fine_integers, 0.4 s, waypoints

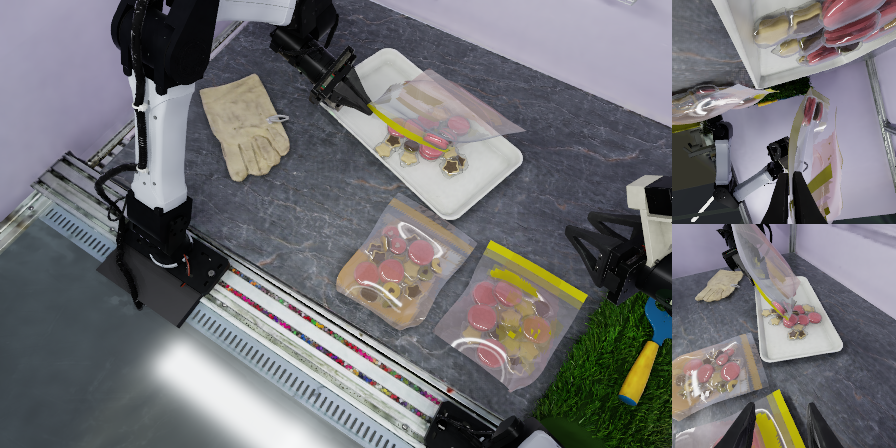R 280 -229 216, 42 80 -43, 88 -47 -2, 38. L 367 137 124, -4 -94 -35, 95 -14 28, 4. Camera -89 -78 712, 37 22 -90, 53 -85 1
27979,-22882,21579,-19528,-11515,-12088,3819,36738,13673,12394,16577,11711,-8542,374

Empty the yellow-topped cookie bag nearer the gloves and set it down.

27978,-22878,21584,-19527,-11515,-12088,3850,37300,14198,13857,15245,11090,-9036,0
